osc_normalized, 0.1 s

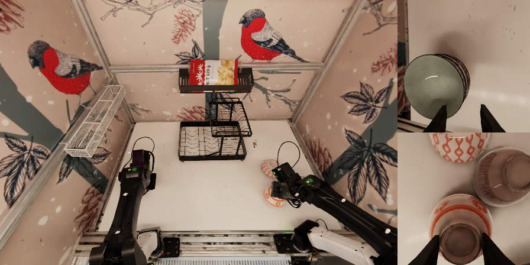R 191 -257 85, 34 -10 -94, -25 -97 2, 46. L 234 365 133, 31 24 -92, 4 -97 -24, 37. Camera -107 112 855, 66 -1 -75, -3 -100 -2

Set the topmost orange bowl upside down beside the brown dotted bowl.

[0.002, 0.006, -0.025, 0.007, -0.003, -0.003, 1.00, 0.020, 0.005, -0.034, -0.003, -0.010, -0.004, 0.17]
